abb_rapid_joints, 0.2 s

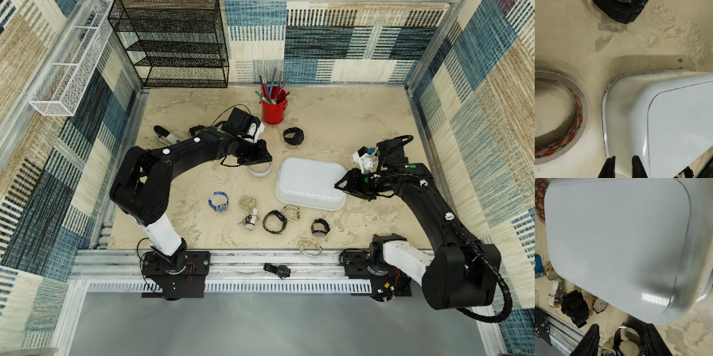R joints 5 58 39 -50 -32 18, 204 -200 113, 25 55 -80, -6 -81 -58, 34. L joints -32 96 64 -25 24 -30, 313 29 105, 19 -61 -77, -21 -79 58, 12. Camera -180 25 892, 47 0 -88, 0 -100 0
T_ROB_R: MoveAbsJ [4.8,58.1,39.0,-49.6,-31.9,18.2], vmax, fine, tool0;
T_ROB_R: g_MoveTo 33.6;
T_ROB_L: MoveAbsJ [-32.1,96.0,63.7,-25.0,24.3,-30.2], vmax, fine, tool0;
T_ROB_L: g_MoveTo 11.8;

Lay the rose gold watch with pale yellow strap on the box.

T_ROB_R: MoveAbsJ [26.7,57.2,40.3,-48.2,-11.3,42.0], vmax, fine, tool0;
T_ROB_R: g_MoveTo 34.1;
T_ROB_L: MoveAbsJ [-30.4,103.4,73.3,-38.5,24.3,-17.2], vmax, fine, tool0;
T_ROB_L: g_MoveTo 30.3;
